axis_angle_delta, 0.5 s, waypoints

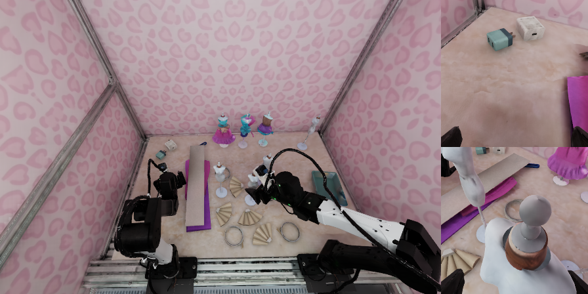R 276 -47 173, 63 59 -50, 68 -73 0, 85. L 385 358 74, 84 26 -47, 34 -94 8, 93. Camera -105 90 878, 64 1 -77, -2 -100 -2

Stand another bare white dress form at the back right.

right position: 1.5 0.9 0.8; rotation: 0.75 -0.66 -0.03 2.6; gripper: 8.5
left position: 0.0 0.0 0.0
